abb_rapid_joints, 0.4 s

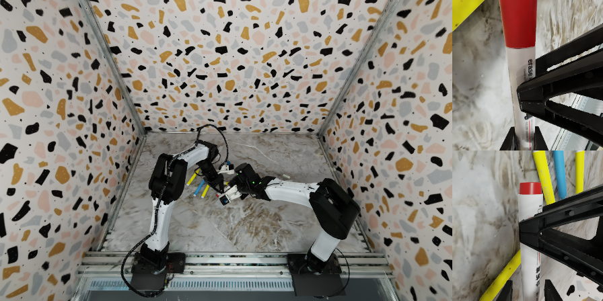R joints 45 101 57 -6 -2 -87, 312 17 83, 44 48 -76, 57 51 65, 28. L joints -24 127 97 -77 37 32, 289 66 75, -45 -46 -77, -61 -47 64, 15. Camera -133 53 875, 64 -1 -77, 0 -100 1
T_ROB_R: MoveAbsJ [44.8,101.3,57.5,-5.8,-1.7,-87.4], vmax, fine, tool0;
T_ROB_R: g_MoveTo 28.3;
T_ROB_L: MoveAbsJ [-23.9,126.9,96.7,-76.6,36.6,32.3], vmax, fine, tool0;
T_ROB_L: g_MoveTo 14.7;

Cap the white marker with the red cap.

T_ROB_R: MoveAbsJ [38.0,97.5,56.3,-9.6,-1.1,-90.6], vmax, fine, tool0;
T_ROB_R: g_MoveTo 29.2;
T_ROB_L: MoveAbsJ [-23.2,125.0,93.4,-78.7,35.0,33.3], vmax, fine, tool0;
T_ROB_L: g_MoveTo 0.0;
